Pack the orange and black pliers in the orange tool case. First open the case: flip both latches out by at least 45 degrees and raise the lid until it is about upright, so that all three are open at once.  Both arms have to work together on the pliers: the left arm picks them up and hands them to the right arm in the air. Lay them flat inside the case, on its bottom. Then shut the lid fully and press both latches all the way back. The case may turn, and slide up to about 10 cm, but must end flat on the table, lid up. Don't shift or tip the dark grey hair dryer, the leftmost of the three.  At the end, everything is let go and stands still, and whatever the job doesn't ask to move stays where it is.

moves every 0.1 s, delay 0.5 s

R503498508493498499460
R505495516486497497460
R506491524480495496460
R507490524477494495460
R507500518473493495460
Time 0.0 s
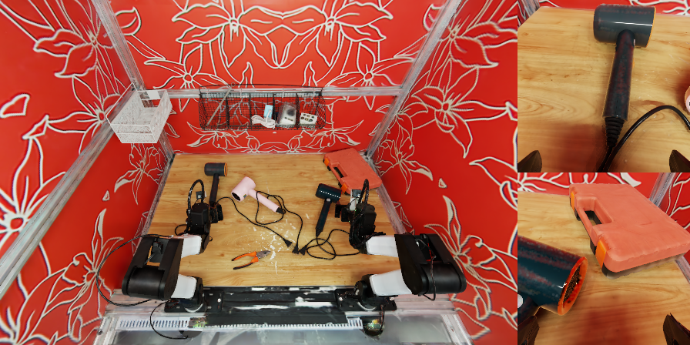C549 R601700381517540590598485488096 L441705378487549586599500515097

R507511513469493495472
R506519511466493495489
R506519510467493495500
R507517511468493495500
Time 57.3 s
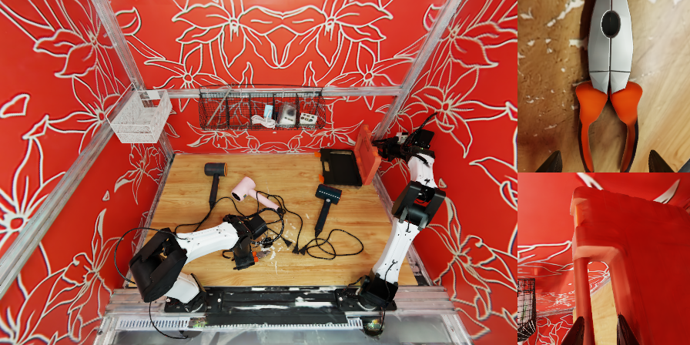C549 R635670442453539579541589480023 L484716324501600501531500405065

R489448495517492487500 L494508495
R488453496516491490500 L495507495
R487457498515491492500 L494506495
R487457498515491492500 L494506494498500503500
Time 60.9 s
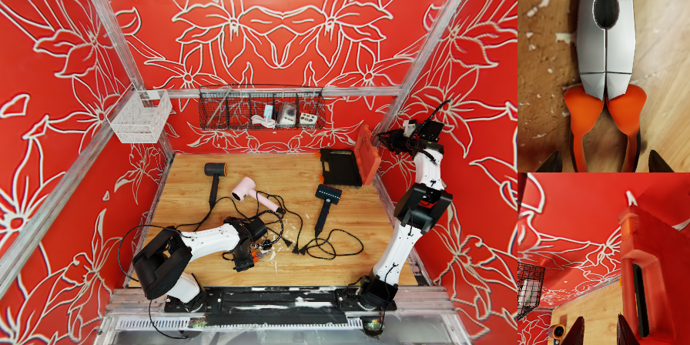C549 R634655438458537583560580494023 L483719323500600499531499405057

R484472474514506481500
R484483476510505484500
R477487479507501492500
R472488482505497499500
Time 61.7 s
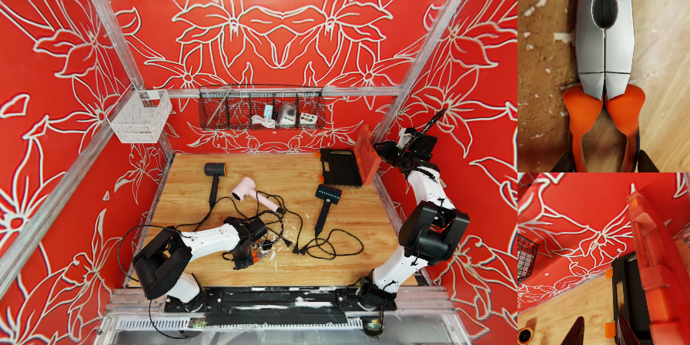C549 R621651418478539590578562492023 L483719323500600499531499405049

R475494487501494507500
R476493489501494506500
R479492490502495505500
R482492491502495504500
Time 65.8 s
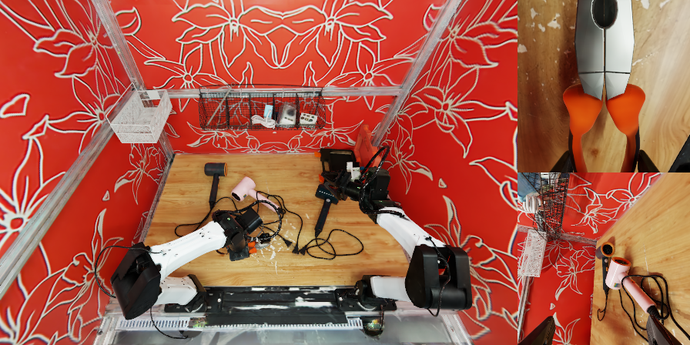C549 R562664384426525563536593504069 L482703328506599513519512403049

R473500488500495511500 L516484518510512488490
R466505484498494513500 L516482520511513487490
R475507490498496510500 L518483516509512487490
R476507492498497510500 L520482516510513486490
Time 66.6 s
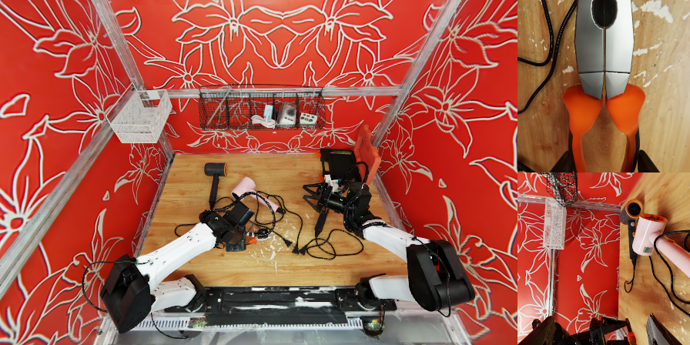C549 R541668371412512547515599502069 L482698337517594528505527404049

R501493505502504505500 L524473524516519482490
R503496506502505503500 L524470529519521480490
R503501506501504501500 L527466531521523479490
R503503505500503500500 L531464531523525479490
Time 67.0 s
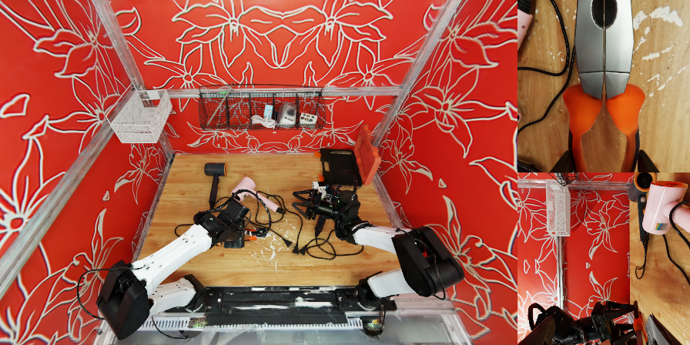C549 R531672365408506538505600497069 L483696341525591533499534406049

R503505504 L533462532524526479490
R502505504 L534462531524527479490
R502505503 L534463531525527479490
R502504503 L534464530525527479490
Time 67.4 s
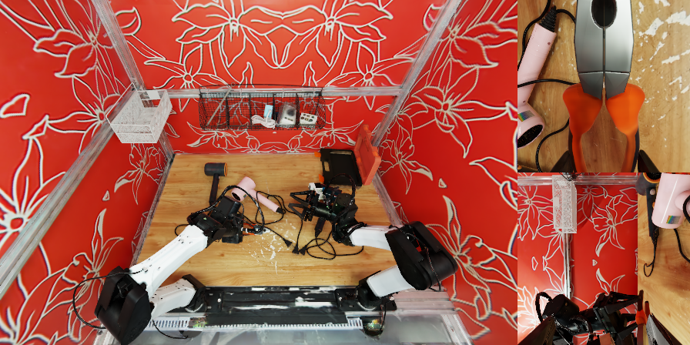C549 R529671365407501538500600498069 L483694347535585538492544410049

R501503501 L534463529526527479490
R501501501 L535461528527527479490
L535459527527527479490
L535459526528527479490
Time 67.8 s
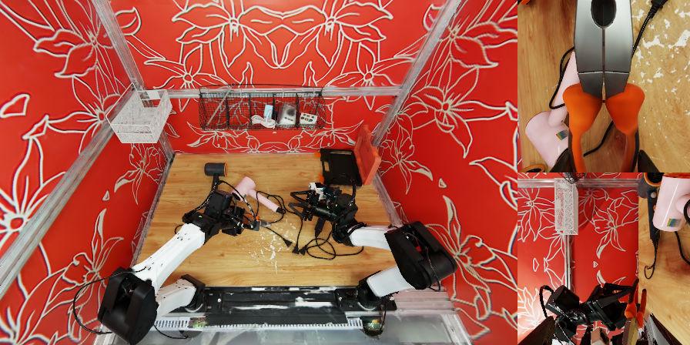C549 R529671365408500539500600499069 L487690356552573544485559420049

L534459526528527479490
L535457526529527478490
L535453526531527478490
L535450526532527478490
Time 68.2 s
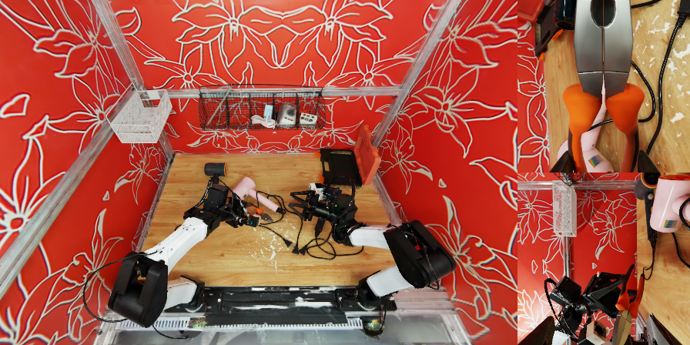C549 R529672366408501540500600498069 L492687364567559544480572434049

L534449525533526478490
L531452521531525480490
L526456516529523482490
L522459511526521484490
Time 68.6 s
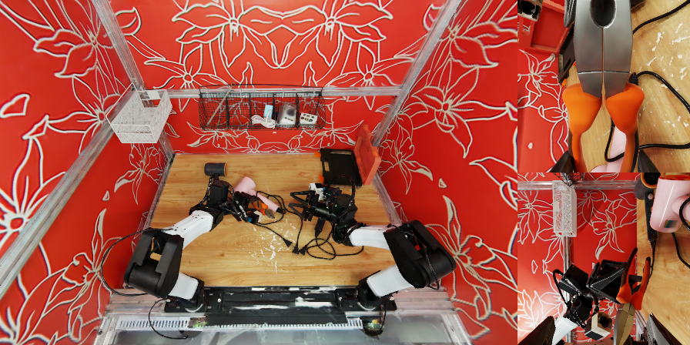C549 R529672366408501540500600498069 L499687372581544538479583448049

L516464504521517487490
L513468502518515489490
L512471500515514491490
L512475502514514491490
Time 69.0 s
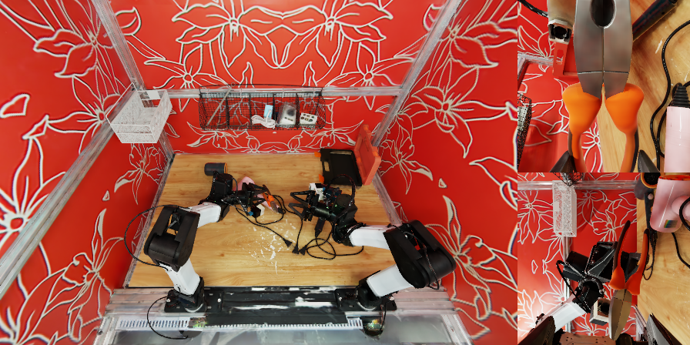C549 R529672366408501540500600498069 L508683381592525531485594468049

L511478502513513492490
L511481501512513492490
L511481500512513493490
L509481499512512494490
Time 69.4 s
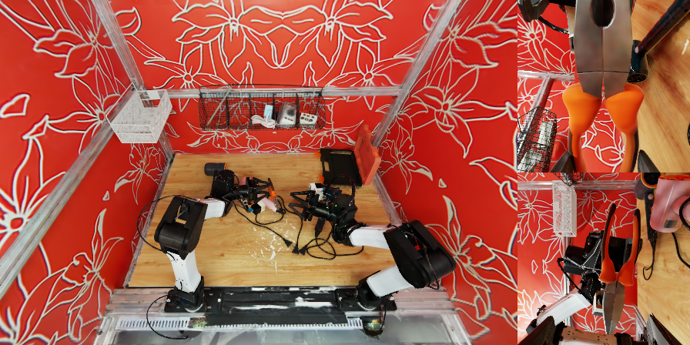C549 R529672366408501540500600498069 L512678385596513524491598482049

L506482497510510495490
L505484495508508496490
L504486495507508497490
L504488496506507497490
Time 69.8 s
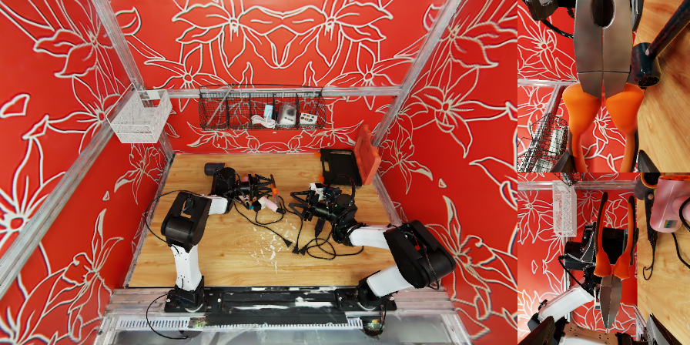C549 R529672366408501540500600498069 L514676387598507519495599489049

L503489496506507497490
L503491496505505498490
L501495497503504499490
L501497498
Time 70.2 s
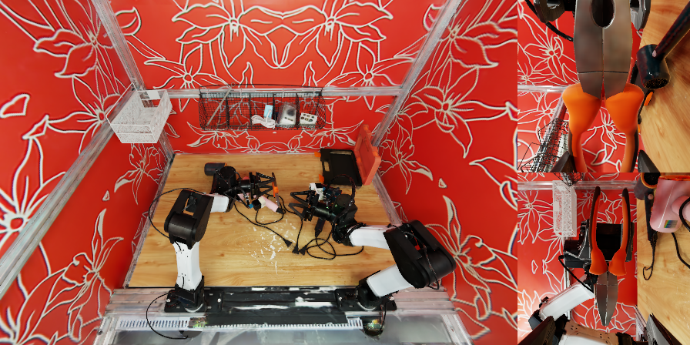C549 R529672366408501540500600498069 L515675388599504516497600494049

hold
hold
L500502501
L500502502
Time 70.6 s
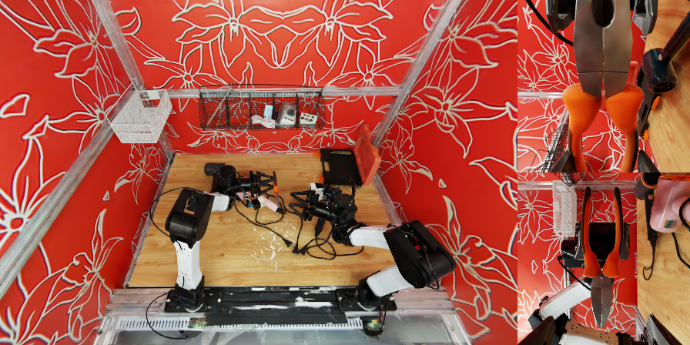C549 R529672366408501540500600498069 L516672387599501512499600498049

L500502502
L500502501
hold
hold
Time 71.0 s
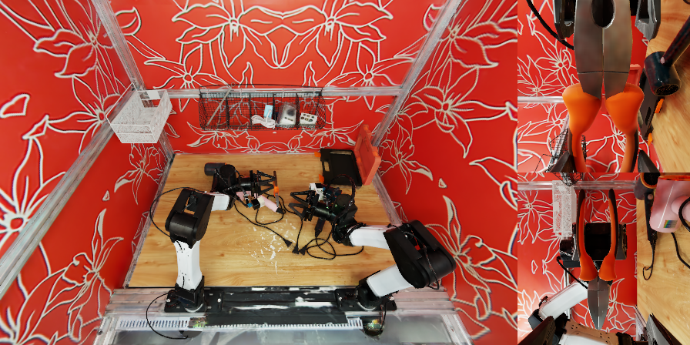C549 R529672366408501540500600498069 L516671387600500510500600500049

hold
R489499505
R479498510
R473498514
R473499513
R479501511
R483502510
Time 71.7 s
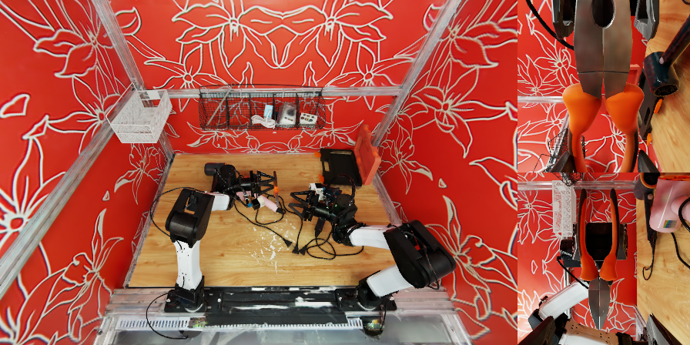C549 R529672366408501540500600498069 L516672387600501510499600499049

R486503508
R487503507
R490503506
R490503505
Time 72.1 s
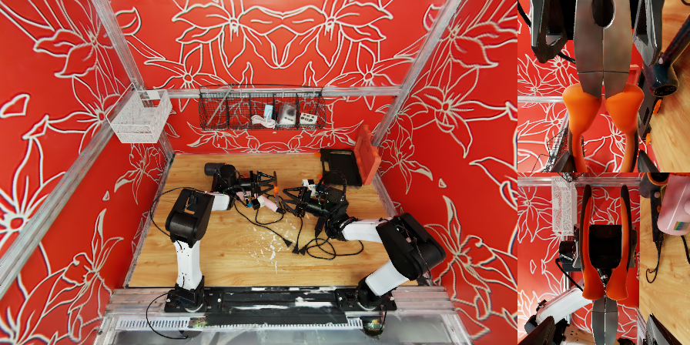C549 R522670369408500538500600499069 L516672387600501510499600499049

R490503505
R489503505
R489503504
R492503503
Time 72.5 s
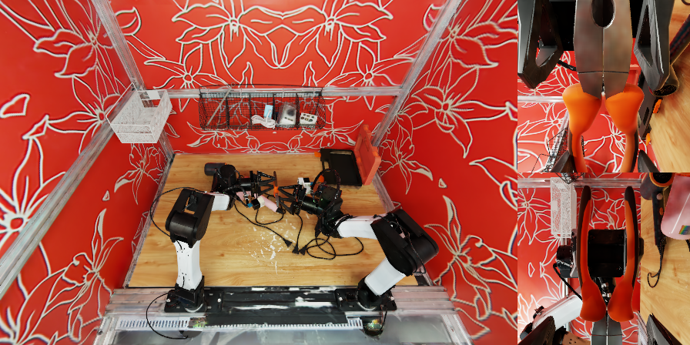C549 R518670371408501539500600499069 L516672387600501510499600499049

R495504501
R497504501
R497504501
R497504501
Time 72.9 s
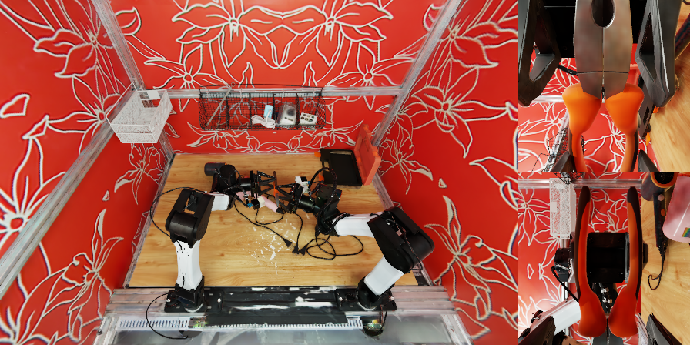C549 R515670373408501540500600499069 L516672387600501510499600499049

R497503500
R497502500
R498500500
hold
hold
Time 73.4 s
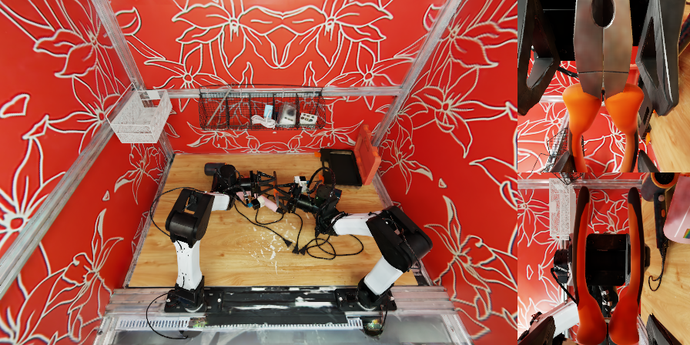C549 R514670373408501540500600499069 L516672387599501510499600499049

hold
R500500500500500501460
R500500500500500501460
R500499500500500501460
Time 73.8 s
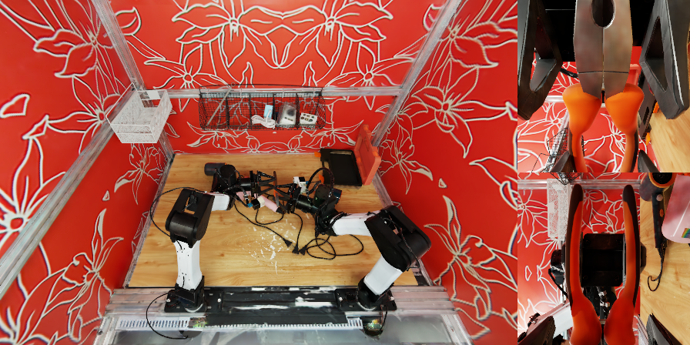C549 R514671373408501540501600498069 L516672387599501510499600499049

R500498499500500501460
R500498499500500501460
R500498499500500501460
R500498499
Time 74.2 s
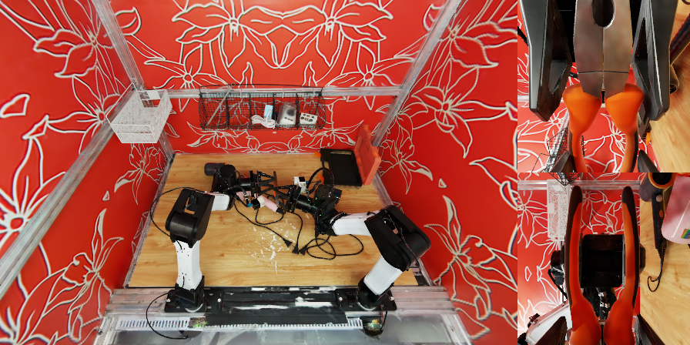C549 R514671373408502540501600498046 L516672387599501510499600499049

R500498499
hold
hold
R500498500
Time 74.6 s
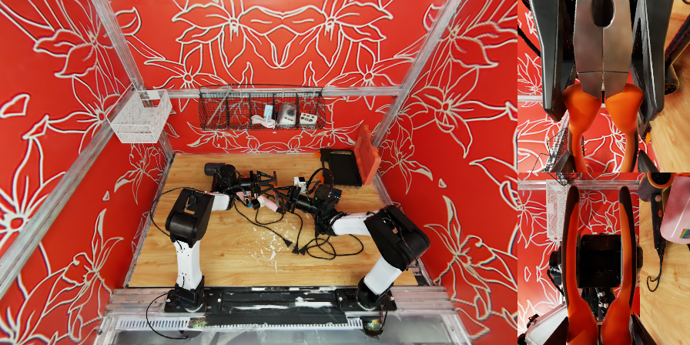C549 R514672373408502540501600498042 L516672387599501510499600499049

hold
hold
hold
R500498499
R500498500
hold
R500498500
R500498500
R500498500 L500499500500500500538
R500498500 L500499500500500500538
L500499500500500500531
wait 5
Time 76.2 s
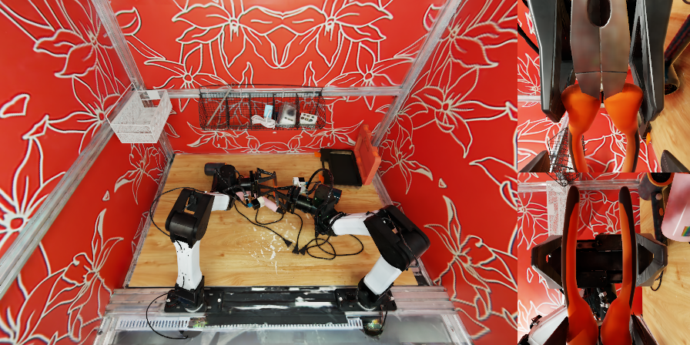C549 R513671373408501540499600496042 L516672387599501510499600499084

hold
L486501499
L472501498
R513501495 L460501496499498500500
R526501489 L452500496500497500500
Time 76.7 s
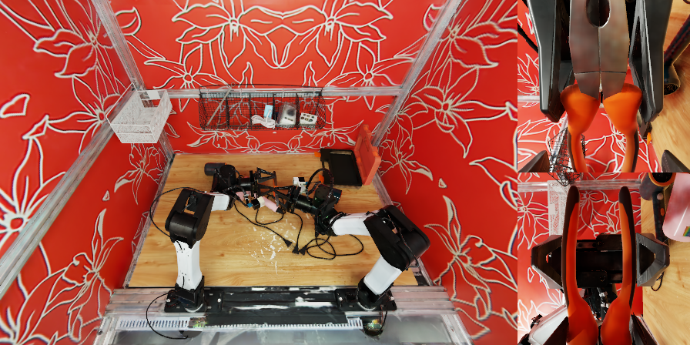C549 R513671373408501540499600497042 L516671387599501510500600499085

R523499489 L467500494
R525489496503500497490 L469498493501497500500
R523484502505499495490 L467498492501493500500
R522488502503498493490 L465499493500492500500
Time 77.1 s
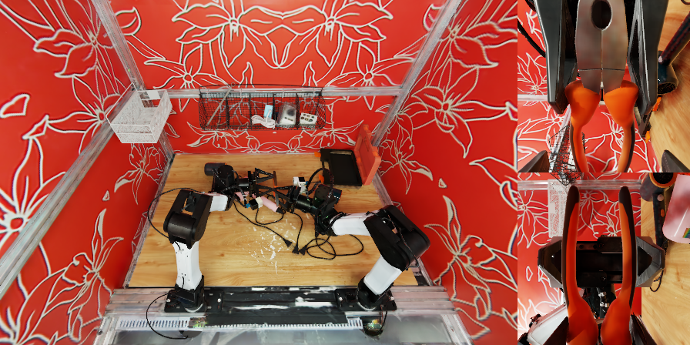C549 R513671373408501540500600498042 L512671387599501511499600499085

R524495512501499489490 L460497496501489500500
R524500519500499484490 L460497497501488500500
R521499520500499484490 L464499496500489500500
R523499521500499483490 L462498498501488500500
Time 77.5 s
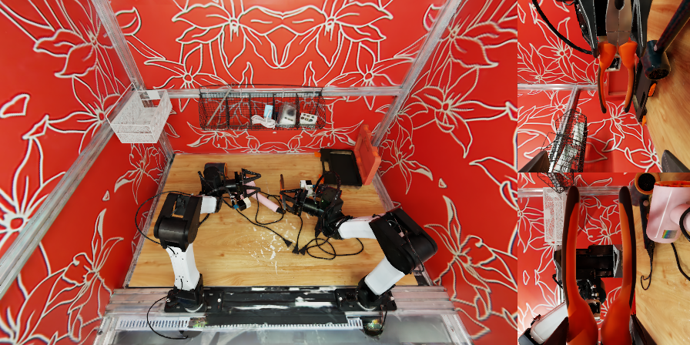C549 R521674372410504542503600496042 L500671386598501517499600498085

R524502519499498482490 L460499498501487500500
R522502516499497483490 L463500498500488500500
R525504518498498482490 L476501499500492500500
R526510519497498480490 L490501501500497500500
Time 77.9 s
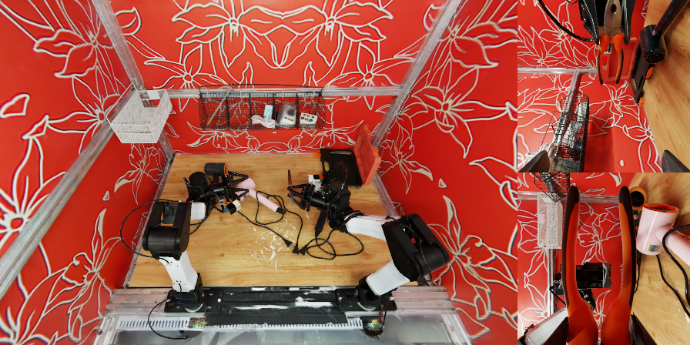C549 R530673378412513545514599499042 L487670384596501529500600498085

R522513515495498482490 L497504501
R525515517495499481490 L497505501
R527515518494500480490 L497505501
R524512516495500483490 L497505501
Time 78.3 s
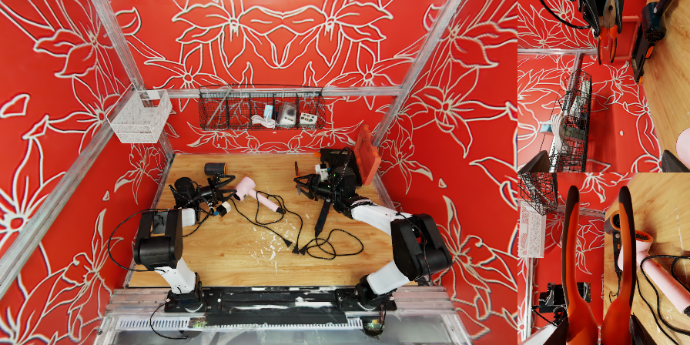C549 R538671387416526548530595502042 L475668383591501541500600499085

R527511518496501482490 L497505501
R529511518495500481490 L498505501
R525510516495500483490 L499504501
R528509518496501482490 L500504501
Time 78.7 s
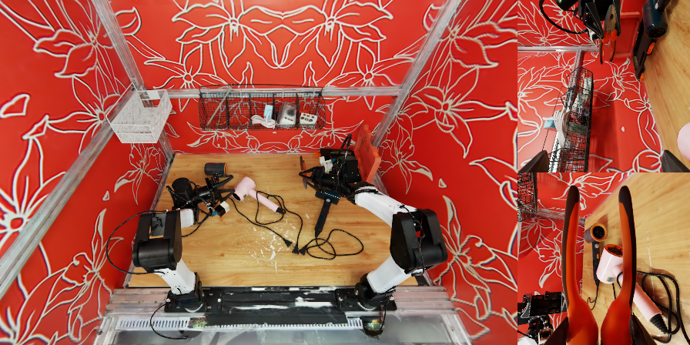C549 R545673396422540549547588503042 L474668383591500542500600500085

R530510517495501481490 L500504501
R526508514495501484490 L500503501
R529508517495502483490
R531509516495502481490
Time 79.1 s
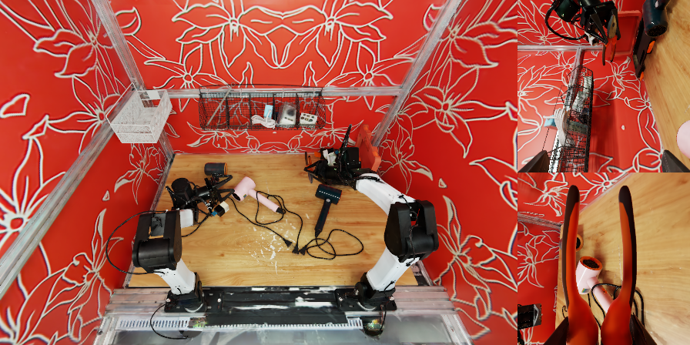C549 R553674405432553551562578503042 L473668383590500543500600500085

R526508515495502484490
R529509516495502483490
R532510515494502482490
R528508513495502484490
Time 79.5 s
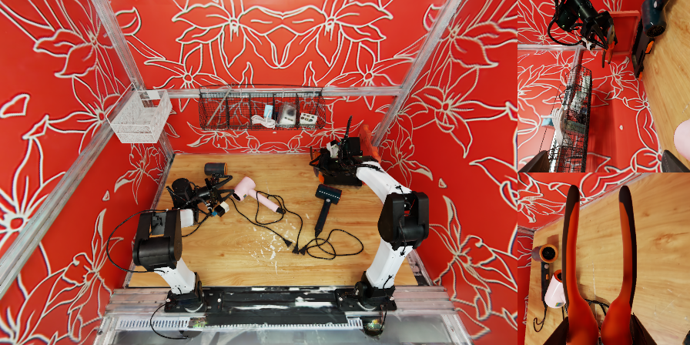C549 R561676414443563553575566502042 L473669383590501543500600499085

R532510513495502483490
R534512512494503482490
R529510510495503485490
R533513509495503485490
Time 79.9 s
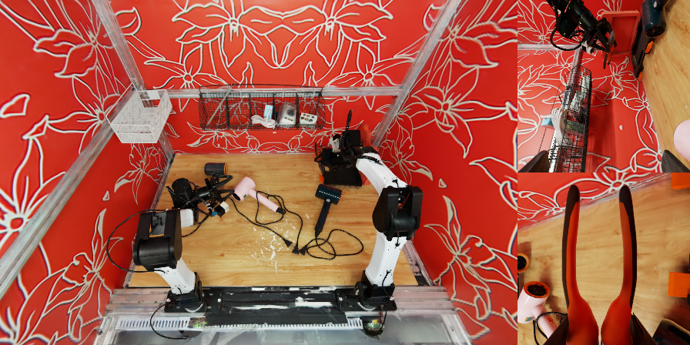C549 R569677422456572554586552501042 L473669383590501543500600499085

R536516507495503485490
R531512507495502487490
R535516505496503488490
R537518503496503488490
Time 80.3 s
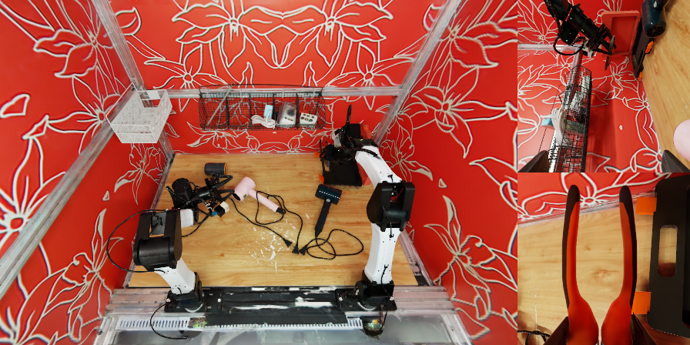C549 R578679431470577556593536500042 L473669383590501543500600499085

R533517501496502489490
R535519504497502489490
R535520506498502490490
R531515506499502491490
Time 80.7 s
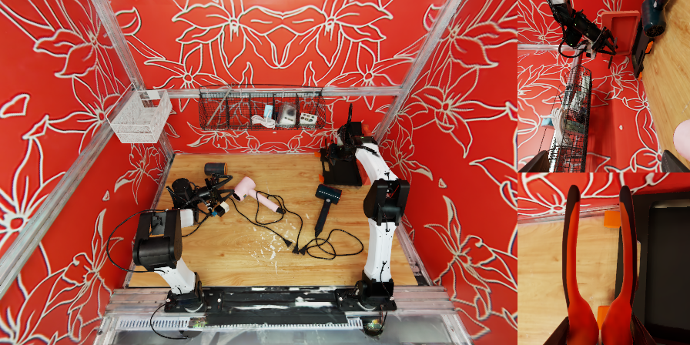C549 R587683436483581556598522498042 L473669383590501543500600499085

R527515505500502493490
R521515503500502495490
R516516502500501496490
R511516499
